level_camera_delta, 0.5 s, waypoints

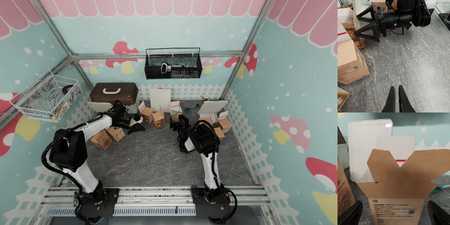R 61 709 529, -22 2 98, 98 0 22, 92. L -169 665 404, 86 51 -1, 0 -2 -100, 3. Camera 795, 0 77 63, 100 0 0

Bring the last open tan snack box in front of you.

R496516521497500499490 L500500500500500500499
